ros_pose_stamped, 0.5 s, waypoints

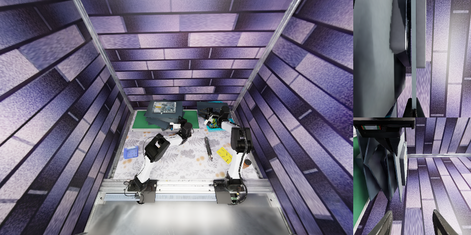R 491 -141 243, 24 97 1, 0 -1 100, 51. L 482 33 197, 95 31 -2, 2 0 100, 3. Camera -99 47 920, 63 1 -78, 0 -100 -2
right_pose: {position: {x: 0.4914, y: -0.1414, z: 0.2435}, orientation: {x: 0.084, y: 0.700, z: 0.705, w: 0.083}}
right_gripper: {position: 0.0511}
left_pose: {position: {x: 0.4818, y: 0.0326, z: 0.1973}, orientation: {x: 0.420, y: 0.578, z: 0.567, w: 0.409}}
left_gripper: {position: 0.0031}

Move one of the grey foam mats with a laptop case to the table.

right_pose: {position: {x: 0.4914, y: -0.1412, z: 0.2435}, orientation: {x: 0.085, y: 0.700, z: 0.705, w: 0.083}}
right_gripper: {position: 0.0516}
left_pose: {position: {x: 0.4820, y: 0.0324, z: 0.2363}, orientation: {x: 0.418, y: 0.574, z: 0.570, w: 0.413}}
left_gripper: {position: 0.0000}
